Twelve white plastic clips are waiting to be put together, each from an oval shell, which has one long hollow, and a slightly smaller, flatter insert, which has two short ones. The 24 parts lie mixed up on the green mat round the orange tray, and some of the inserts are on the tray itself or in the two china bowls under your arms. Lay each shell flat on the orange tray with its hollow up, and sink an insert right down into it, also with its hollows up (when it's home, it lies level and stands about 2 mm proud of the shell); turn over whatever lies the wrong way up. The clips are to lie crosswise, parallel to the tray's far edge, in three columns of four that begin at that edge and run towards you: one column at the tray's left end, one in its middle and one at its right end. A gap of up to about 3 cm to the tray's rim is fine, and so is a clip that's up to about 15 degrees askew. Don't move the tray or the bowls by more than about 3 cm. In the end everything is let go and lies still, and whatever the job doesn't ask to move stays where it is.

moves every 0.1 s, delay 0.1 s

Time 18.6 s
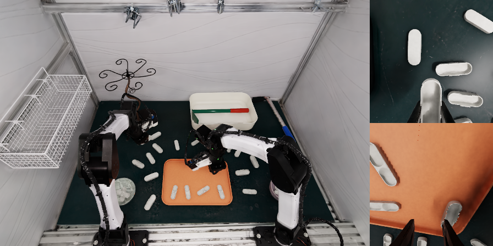C549 R534705352503600496479504598037 L457701390527594523562501422023

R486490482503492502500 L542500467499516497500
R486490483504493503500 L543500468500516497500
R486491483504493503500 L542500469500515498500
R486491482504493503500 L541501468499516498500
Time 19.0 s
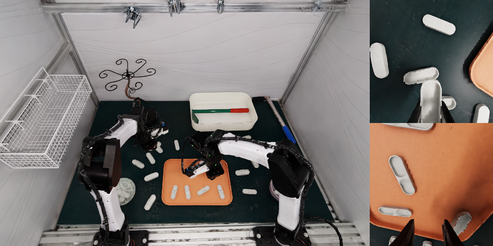C549 R531705345504600497470504595037 L470701381530594518549501413023

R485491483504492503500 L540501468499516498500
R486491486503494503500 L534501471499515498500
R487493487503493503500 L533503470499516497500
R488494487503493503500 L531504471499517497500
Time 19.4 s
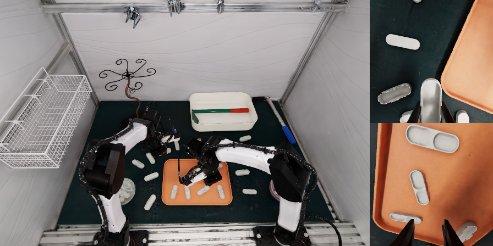C549 R527705340504600497463504593037 L481701374532594513534501406023

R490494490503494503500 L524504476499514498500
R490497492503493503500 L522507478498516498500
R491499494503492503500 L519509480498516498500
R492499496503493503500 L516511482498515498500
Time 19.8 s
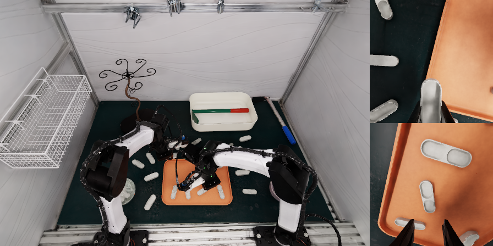C549 R526706336504600497458504591037 L488702369534594509520502402023

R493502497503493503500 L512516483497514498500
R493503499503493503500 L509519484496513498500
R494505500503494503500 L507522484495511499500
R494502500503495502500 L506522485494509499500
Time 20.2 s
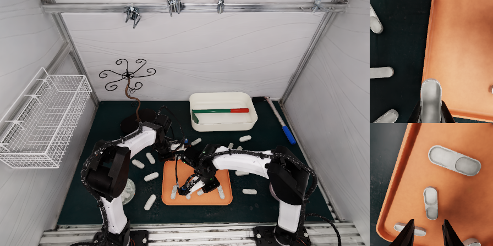C549 R525709334503600498453504588037 L490703368536593507509504401023

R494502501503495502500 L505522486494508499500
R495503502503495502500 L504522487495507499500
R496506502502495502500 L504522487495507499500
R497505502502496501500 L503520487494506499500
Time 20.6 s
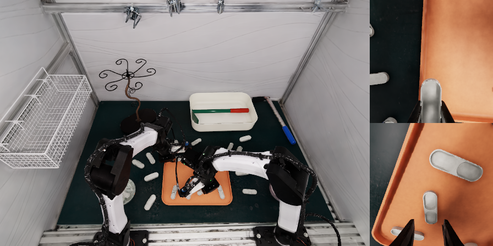C549 R525710334502600499451502587037 L490705368536593506503505400023

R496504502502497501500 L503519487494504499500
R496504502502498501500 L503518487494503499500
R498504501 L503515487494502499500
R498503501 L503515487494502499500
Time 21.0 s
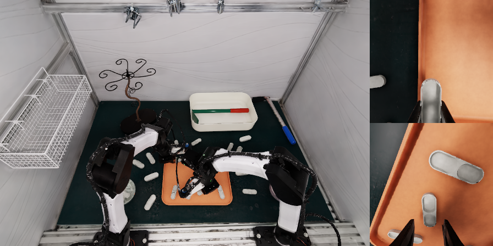C549 R524711334501600499450501587037 L491707368536593505501505400023

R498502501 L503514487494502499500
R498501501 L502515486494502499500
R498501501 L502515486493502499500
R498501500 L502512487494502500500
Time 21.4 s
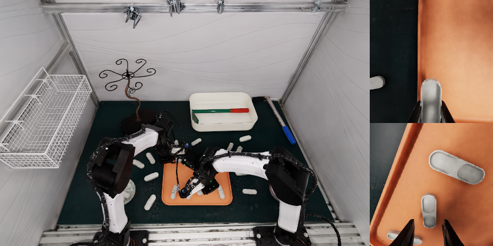C549 R524711335501600500450501586037 L491709366536593503501503400023

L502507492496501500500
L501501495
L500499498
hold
